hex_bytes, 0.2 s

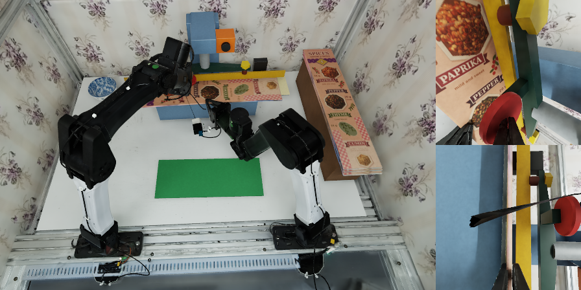R -34 697 601, -59 2 81, -1 -100 2, 4. L -104 607 628, 15 70 70, 13 -72 68, 0. Camera 840, 0 86 52, 100 0 0

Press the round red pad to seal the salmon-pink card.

8047FB7FA800800800FFF800800800800800800FFF
